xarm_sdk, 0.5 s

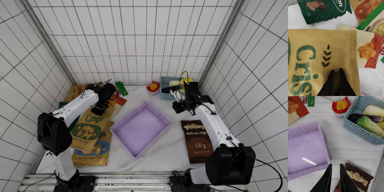R 376 -257 195, 49 24 -83, 43 -90 -1, 21. L 372 226 149, 17 38 -91, 94 -33 5, 6. Camera -54 -65 801, 65 0 -76, 0 -100 0
right.set_servo_cartesian([376.0, -256.5, 195.0, -179.3, -33.4, 24.9])
right.set_gripper_position(194)
left.set_servo_cartesian([371.9, 225.9, 148.6, 177.2, -24.4, 72.0])
left.set_gripper_position(56)

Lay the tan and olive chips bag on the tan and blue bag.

right.set_servo_cartesian([376.0, -256.5, 195.0, -179.3, -33.5, 25.0])
right.set_gripper_position(193)
left.set_servo_cartesian([334.5, 267.2, 98.2, 180.3, -26.0, 88.6])
left.set_gripper_position(33)
